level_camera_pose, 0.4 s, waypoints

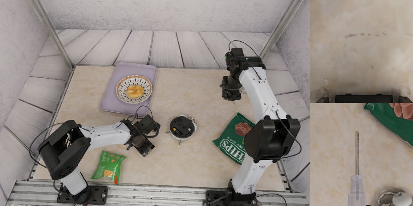R 318 665 481, 13 97 20, -10 22 -97, 17. L -57 850 321, 15 98 15, 68 1 -73, 66. Camera 867, 0 83 55, 100 0 0
R580666370513597520490522403017 L486712330515598515568501427066

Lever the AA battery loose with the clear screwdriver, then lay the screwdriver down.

R580666370513597521490522403000 L487699332516597515568500427045
